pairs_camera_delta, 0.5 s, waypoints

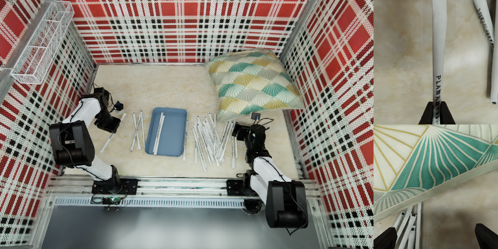R 290 5 986, 6 -54 84, 99 14 2, 87. L -359 31 985, 1 50 86, 94 30 -18, 7. Camera 944, -1 -48 -88

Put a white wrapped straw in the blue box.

R: position x=+0 y=+0 z=+0 | L: position x=+187 y=-17 z=-4 rotation rx=+1.1 ry=-5.5 rz=-9.1 grip=-2
